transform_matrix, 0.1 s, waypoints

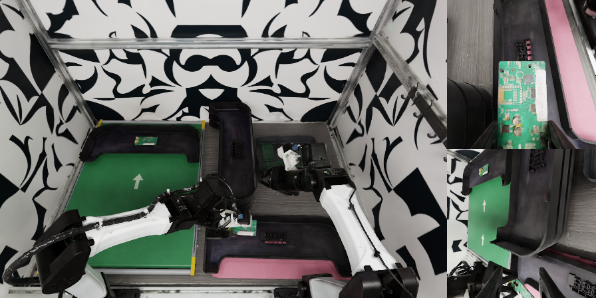R 299 -182 222, 38 62 -69, 7 -76 -65, 37. L 192 -82 128, 6 -66 -75, -98 10 -17, 46. Camera -104 -43 911, 61 -1 -79, -1 -100 1
right matrix: 0.923 0.067 0.378 0.299 -0.199 -0.758 0.621 -0.182 0.328 -0.649 -0.687 0.222; gripper: 0.037
left matrix: -0.183 -0.981 0.062 0.192 -0.745 0.097 -0.660 -0.082 0.642 -0.167 -0.748 0.128; gripper: 0.046

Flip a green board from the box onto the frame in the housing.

right matrix: 0.882 0.118 0.457 0.318 -0.148 -0.850 0.505 -0.211 0.448 -0.513 -0.732 0.220; gripper: 0.036
left matrix: -0.072 -0.997 0.018 0.185 -0.830 0.051 -0.555 -0.084 0.553 -0.055 -0.832 0.101; gripper: 0.039
